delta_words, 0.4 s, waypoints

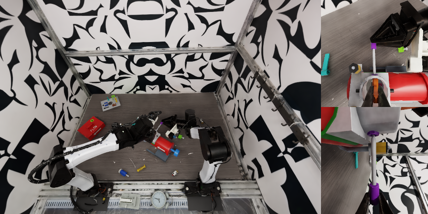R 4 779 498, -95 18 25, -15 -98 12, 12. L -60 723 402, 38 71 59, 83 1 -55, 5. Camera 921, -2 78 62, 100 2 0

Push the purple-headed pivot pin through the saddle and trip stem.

R left 1 away 3 tipaway 0 close 12 L left 2 down 1 near 1 tipaway 0 close 5
